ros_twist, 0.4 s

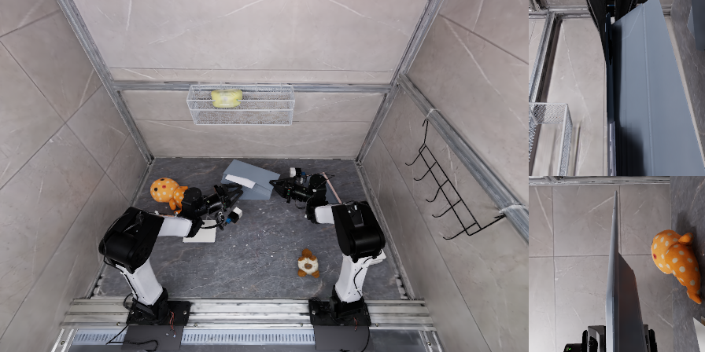R 421 -81 191, 41 91 -1, -2 0 -100, 5. L 389 51 189, 52 -85 0, -1 0 -100, 29. Camera -141 -40 894, 65 -1 -76, 0 -100 1

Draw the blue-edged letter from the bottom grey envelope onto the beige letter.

right_twist: {linear: {x: 0.000, y: 0.000, z: 0.000}, angular: {x: 0.00, y: 0.00, z: 0.00}}
right_gripper: {position: 0.000}
left_twist: {linear: {x: 0.051, y: -0.017, z: 0.007}, angular: {x: 0.01, y: 0.00, z: 0.00}}
left_gripper: {position: 0.030}
